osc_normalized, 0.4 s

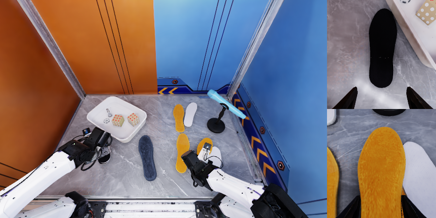R 231 -266 29, 65 -32 -69, -45 -89 -1, 57. L 236 265 118, 44 26 -86, 51 -86 0, 76. Camera -61 -64 788, 65 0 -76, 0 -100 -1

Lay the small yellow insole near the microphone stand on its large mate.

[0.005, 0.002, 0.005, -0.003, -0.005, -0.003, 0.64, 0.000, 0.000, 0.000, 0.000, 0.000, 0.000, -0.66]
